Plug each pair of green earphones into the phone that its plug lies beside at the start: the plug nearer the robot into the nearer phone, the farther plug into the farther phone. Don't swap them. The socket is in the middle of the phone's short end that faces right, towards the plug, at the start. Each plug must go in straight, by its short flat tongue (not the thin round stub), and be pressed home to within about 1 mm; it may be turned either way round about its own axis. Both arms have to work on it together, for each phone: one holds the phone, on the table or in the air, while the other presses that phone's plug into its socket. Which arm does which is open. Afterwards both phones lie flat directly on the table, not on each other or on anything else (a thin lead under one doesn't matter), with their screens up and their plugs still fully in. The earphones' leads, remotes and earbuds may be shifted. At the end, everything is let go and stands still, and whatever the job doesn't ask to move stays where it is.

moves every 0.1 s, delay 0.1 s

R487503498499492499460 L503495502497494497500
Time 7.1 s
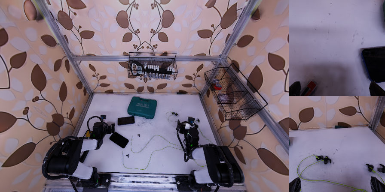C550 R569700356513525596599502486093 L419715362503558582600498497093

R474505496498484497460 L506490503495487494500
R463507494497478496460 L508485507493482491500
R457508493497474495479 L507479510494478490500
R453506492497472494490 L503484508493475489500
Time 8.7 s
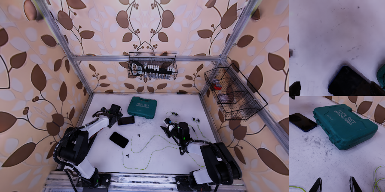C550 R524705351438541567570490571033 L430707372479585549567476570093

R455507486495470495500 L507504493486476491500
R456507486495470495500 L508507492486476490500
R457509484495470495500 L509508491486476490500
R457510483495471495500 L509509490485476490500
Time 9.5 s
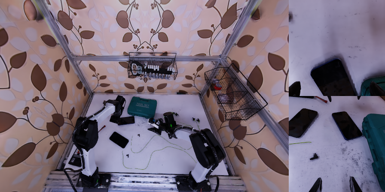C550 R498708349418552524523490597033 L436709376482596523525482595093

R468515480493475495500 L506509488485478491500
R477516479493479496500 L503508488487481493500
R484517481493484497500 L500511487488484495500
R488515484494487499500 L499511487489487496500
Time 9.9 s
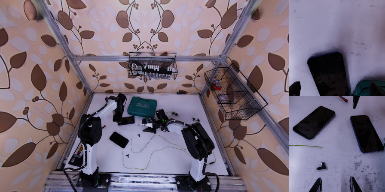C550 R488711347418557505501493600033 L439711377488599512506489599093

R490513487495489500500 L499511490490489497500
R490510488495491501500 L499511492492491498500
R490507490496492501500 L499509492492492498500
R490506491496492501500 L498508492493493498500
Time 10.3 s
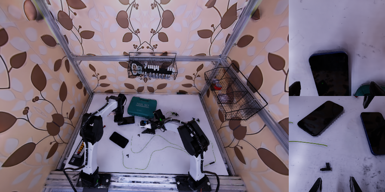C550 R486716346419559497493495600033 L440713376491599506497493600093

R489506491496492501500 L498508493493493498500
R490507491496492501500 L497509493493493499500
R492505491496494501500 L497507493493494499500
R494503491496495501500 L497505492494495500500
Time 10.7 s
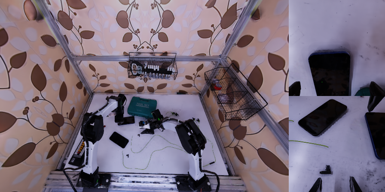C550 R484718345420560494489496599033 L441715376493600504493495600093

R495501492496496502500 L496503492494497500500
R496500493496496502500 L496502492494497501500
R495500493496496502500 L495502492494497501500
R495500493496497502500 L495503492494497501500
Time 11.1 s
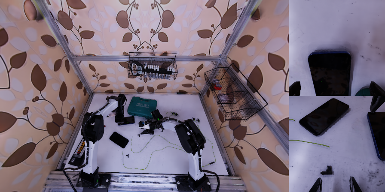C550 R483718345420560492488496599033 L441716376494600503491496600093

R496500494497497502500 L495503492495498501500
R498500494497498501500 L497503493496499501500
R499500497 L499501496
hold
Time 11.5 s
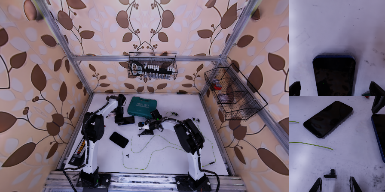C550 R482718343420558489485499599033 L439716374493600499489501599093

hold
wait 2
R498504498 L500504501
R496509495 L500509501
R495513493500499500500 L499513501
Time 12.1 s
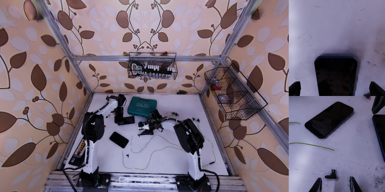C550 R482718343419558488484499599033 L439716374492600498489501599093

R496516493 L499517501
R499514494 L499515499
R501513495 L498515499
R501511497 L498514499500499500500
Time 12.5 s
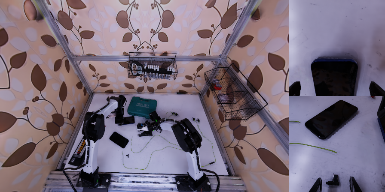C550 R480721341419558486482498598033 L440719375493600498489501599093

R501512497 L498514499
R502513497 L498515498
R503513497 L498516499
R502513497 L497516498
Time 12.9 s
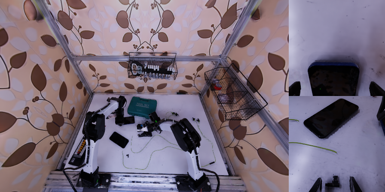C550 R479723341419557487482498598033 L440722375493600498489501599093

R502511497 L498513499
R503509497 L498509498
R503507497 L498506499
R503506497 L498505498
